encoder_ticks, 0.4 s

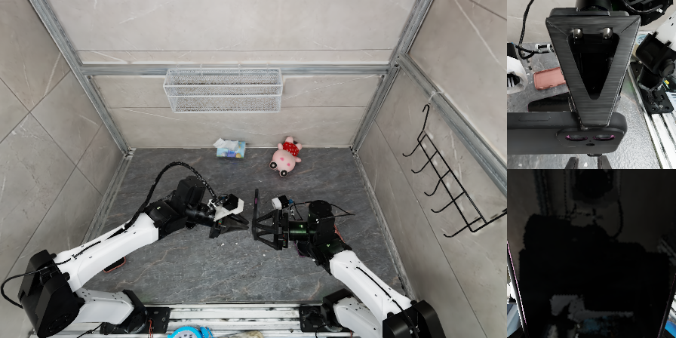R joints 21 58 25 19 -64 80, 197 -74 228, 9 99 -9, -4 -9 -100, 74. L joints -40 79 60 -17 49 28, 205 -32 245, -8 -92 -39, -100 8 2, 14. Camera -117 -57 888, 64 -1 -77, -1 -100 0
2283,2709,2337,2269,1321,2955,74,1589,2946,2730,1857,2602,2367,14

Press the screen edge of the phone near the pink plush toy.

2283,2709,2337,2269,1321,2955,60,1583,2951,2739,1856,2598,2360,13
